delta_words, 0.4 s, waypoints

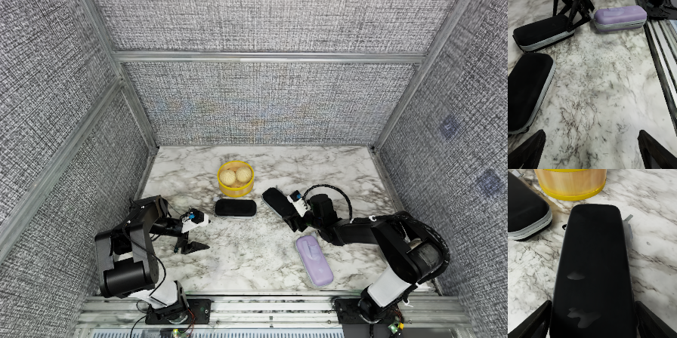R 156 838 463, -54 61 58, 73 -1 68, 79. L -164 772 341, 83 56 7, 9 -1 -100, 91. Camera 877, 0 77 64, 100 0 0

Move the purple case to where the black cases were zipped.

R right 2 down 1 near 1 tipright 1 open 13 L open 1
